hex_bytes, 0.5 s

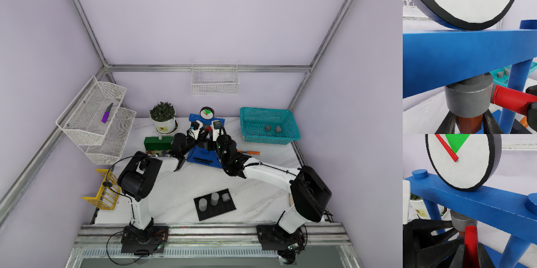R 55 625 520, -29 20 94, 96 1 29, 14. L 26 660 566, 69 -3 72, 72 0 -69, 28. Camera 869, 0 77 63, 100 0 0

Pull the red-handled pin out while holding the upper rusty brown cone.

8228027E880981780AF4D8007F980080B800800CA6
